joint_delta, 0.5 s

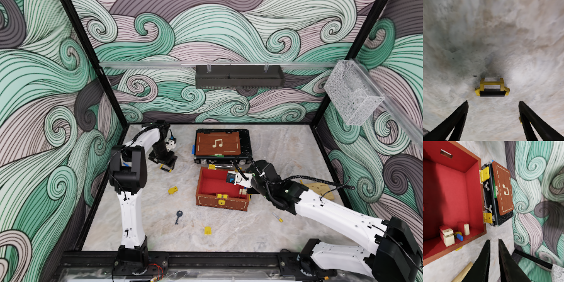R joints 45 70 45 -16 19 -53, 289 -96 180, 76 27 -60, 65 -14 75, 15. L joints -4 127 101 -65 0 18, 420 275 44, -1 0 -100, -38 -93 0, 81. Camera -139 40 871, 65 1 -76, 0 -100 0

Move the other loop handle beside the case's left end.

R501500500500500500501 L502508477534500502501
